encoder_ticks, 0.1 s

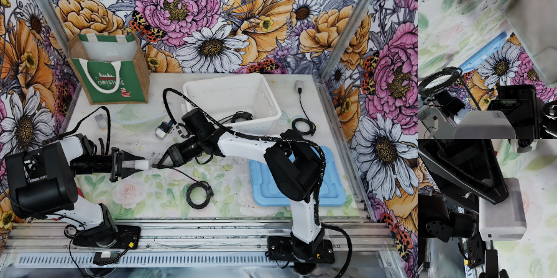R joints 49 116 77 -7 -54 23, 204 154 125, -35 83 -43, 58 -16 -80, 8. L joints 24 85 37 -61 68 -28, 208 225 112, 26 -90 -34, 79 -1 62, 34. Camera -162 -7 844, 55 2 -83, 6 -100 2
2606,3363,2921,1967,1430,2305,8,2323,3018,2469,1351,2821,1726,34

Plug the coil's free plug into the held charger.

2606,3363,2921,1967,1430,2305,0,2316,3014,2468,1365,2823,1708,0
